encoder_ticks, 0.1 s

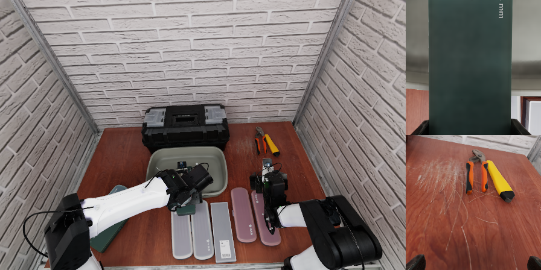R joints 8 89 19 43 16 -3, 372 -306 75, 89 -17 -43, -10 -98 18, 88. L joints -54 101 78 -54 -22 -55, 268 36 118, 42 4 -91, 7 -100 -1, 68. Camera -75 -41 822, 68 0 -73, -3 -100 -3
2134,3055,2267,2540,2234,2011,88,1433,3197,2939,1437,1802,1417,68

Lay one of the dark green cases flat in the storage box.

2134,3055,2267,2540,2234,2011,88,1481,3396,3200,1402,1834,1498,47
